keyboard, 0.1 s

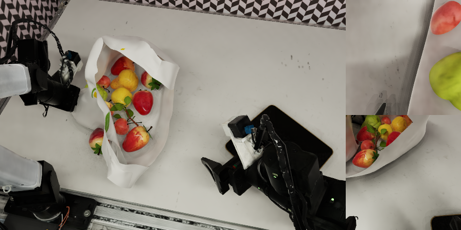R 101 562 272, -55 46 70, 79 0 62, 92. L -279 665 477, 18 88 44, 93 -1 -35, 30. Camera 690, -1 84 54, 100 1 0

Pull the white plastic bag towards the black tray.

L> x6
